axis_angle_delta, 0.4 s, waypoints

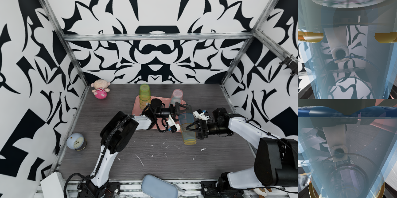R 247 -154 154, 4 95 -30, 9 -30 -95, 80. L 354 -149 161, -1 -100 -2, 8 2 -100, 90. Camera -52 64 802, 62 -1 -78, -1 -100 0

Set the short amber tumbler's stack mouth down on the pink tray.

right position: 0.0 0.0 0.0; rotation: -0.52 -0.85 0.03 0.2; gripper: 3.9
left position: 0.0 0.0 0.1; rotation: 0.15 -0.97 -0.19 0.3; gripper: 3.9
